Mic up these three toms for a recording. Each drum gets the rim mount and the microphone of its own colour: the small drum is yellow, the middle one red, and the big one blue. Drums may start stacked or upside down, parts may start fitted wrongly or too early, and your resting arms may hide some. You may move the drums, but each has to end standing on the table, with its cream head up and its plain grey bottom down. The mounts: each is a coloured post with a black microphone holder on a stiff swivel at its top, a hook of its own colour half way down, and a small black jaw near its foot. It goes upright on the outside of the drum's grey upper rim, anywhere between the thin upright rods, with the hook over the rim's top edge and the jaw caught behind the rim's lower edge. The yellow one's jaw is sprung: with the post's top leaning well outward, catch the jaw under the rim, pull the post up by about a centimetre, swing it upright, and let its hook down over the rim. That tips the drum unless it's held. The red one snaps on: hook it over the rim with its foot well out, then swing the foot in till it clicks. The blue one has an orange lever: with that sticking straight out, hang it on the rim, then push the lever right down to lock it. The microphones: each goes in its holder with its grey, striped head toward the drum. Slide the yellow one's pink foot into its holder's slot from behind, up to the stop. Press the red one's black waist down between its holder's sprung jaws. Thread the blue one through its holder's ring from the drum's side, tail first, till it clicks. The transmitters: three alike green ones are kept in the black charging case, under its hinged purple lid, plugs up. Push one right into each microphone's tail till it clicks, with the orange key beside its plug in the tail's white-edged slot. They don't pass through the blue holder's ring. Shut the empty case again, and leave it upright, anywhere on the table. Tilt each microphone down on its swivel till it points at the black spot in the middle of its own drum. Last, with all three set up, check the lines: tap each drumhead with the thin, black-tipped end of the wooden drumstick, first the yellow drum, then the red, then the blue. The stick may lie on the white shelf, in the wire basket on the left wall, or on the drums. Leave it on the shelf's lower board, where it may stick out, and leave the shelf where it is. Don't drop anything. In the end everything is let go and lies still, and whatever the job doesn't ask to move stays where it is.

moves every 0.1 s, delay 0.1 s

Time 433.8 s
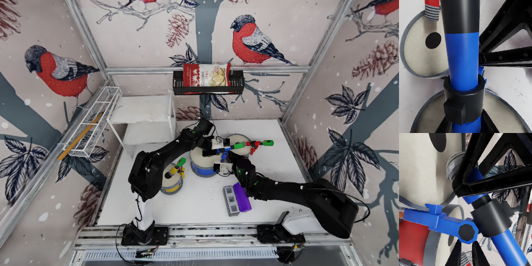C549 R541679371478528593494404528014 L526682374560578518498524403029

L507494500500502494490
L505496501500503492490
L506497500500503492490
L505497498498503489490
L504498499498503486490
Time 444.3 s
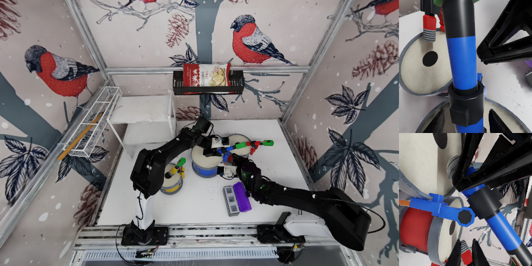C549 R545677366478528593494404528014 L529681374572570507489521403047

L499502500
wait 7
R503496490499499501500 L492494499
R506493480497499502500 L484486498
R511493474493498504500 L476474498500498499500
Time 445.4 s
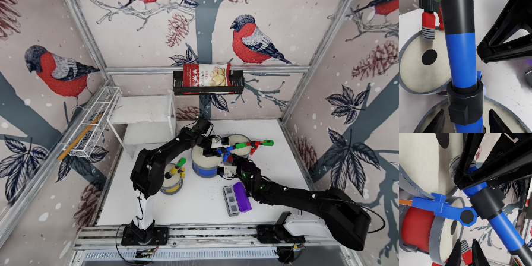C549 R545677365478529593495404529014 L529681373571570506489519402047

R514498470488498505500 L470462499501495498500
R515509472484497503500 L469452500503494496500
R516518471480496503500 L472448501503489494500
R516518470477495504500 L474450503503485492500
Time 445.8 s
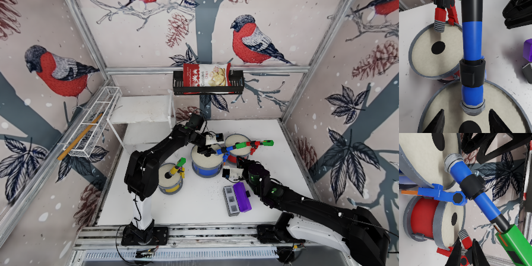C549 R549674357473536590500407537014 L520672375571569513497521402047

R513514476481496504500 L481464502501486494500
R513514475480496506500 L480464507501483493500
R513518471478495506500 L479461511502480491500
R511515475482495505500 L481467511502483492500
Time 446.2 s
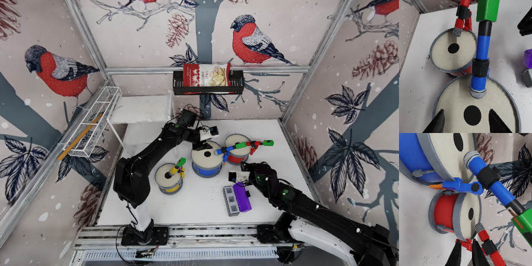C549 R554676352469547583504414551014 L514664375572566521510520403047

R511514473482494506500 L478460511504481491500
R511517470480493507500 L478456512505480489500
R508514475483495506500 L481464509504483491500
R507516471482493507495 L478460509505481489500
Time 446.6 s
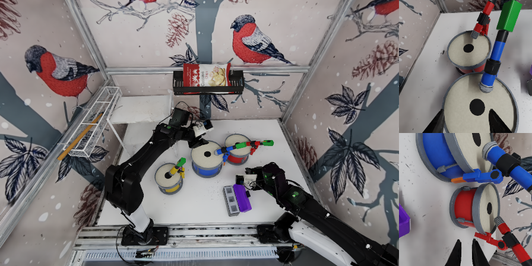C549 R561680345465559572509425566014 L507655377571561535530519407047

R508518468480492508495 L476457510505480488500
R507515473483494507500 L479465508505483490500
R507519469482492507500 L476459509506482488500
R505522464480489509500 L474457507506480487500
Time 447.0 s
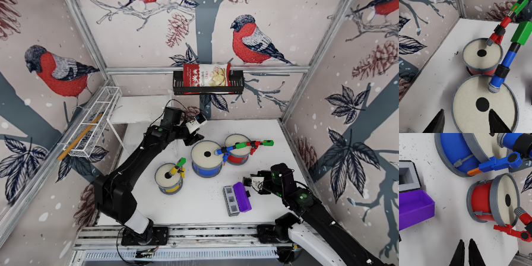C549 R564684339458566562512437576008 L501647378569554547546517413047

R505519471484491507500 L478465506505484489500
R503525467482489508492 L475461506506483487500
R499529461481486509492 L473459505506481486500
R501527467483489508500 L477466505505484488500
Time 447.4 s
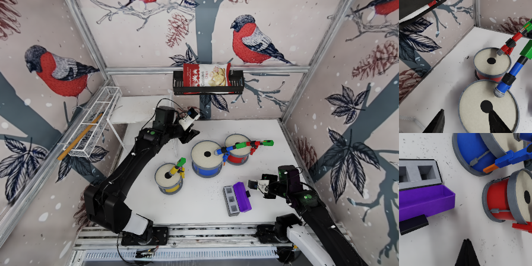C549 R569689334453571552515449585000 L494640378565548558561512422047

R494533467484489507500 L474461503506483487500
R486534468486488507500 L470458502507481485500
R488528473489491506500 L463458500506478482500
R491518480492494504500 L461454498507477481500
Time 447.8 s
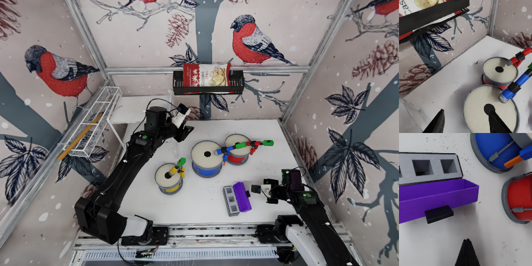C549 R569697328447575540512460591000 L486633377559541569575504434047

R493509486495495503500 L460454497508477479500
R494508487496496503500 L460456497508478479500
R495508488496496503500 L459460496508478479500
R495508488495496503500 L458461495508478479500
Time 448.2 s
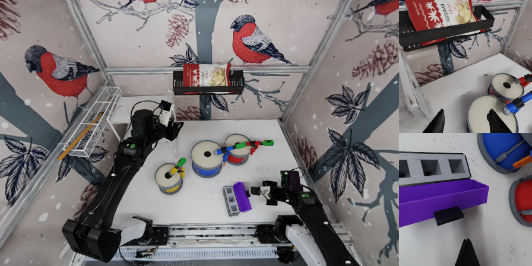C549 R569698327446575539511461591000 L475624375549529582587491451047

R495506489496497502500 L458462493508478478500
R497504492497498502500 L457463491508478478500
R499503495 L457465490509479478500
R500502497 L456468489509479479500
